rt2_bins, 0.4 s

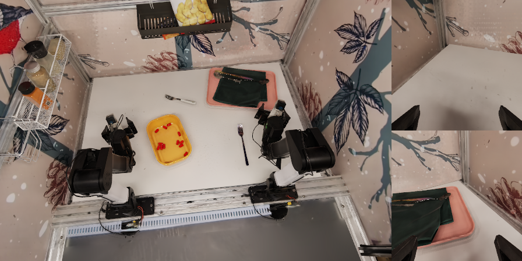R 354 -367 115, 91 -38 -17, -40 -91 -8, 88. L 359 352 102, 92 33 -23, 34 -94 1, 88. Camera -170 25 945, 47 -3 -88, -10 -99 -2

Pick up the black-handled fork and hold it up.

0 122 136 131 132 143 130 0 124 113 142 130 142 104 0
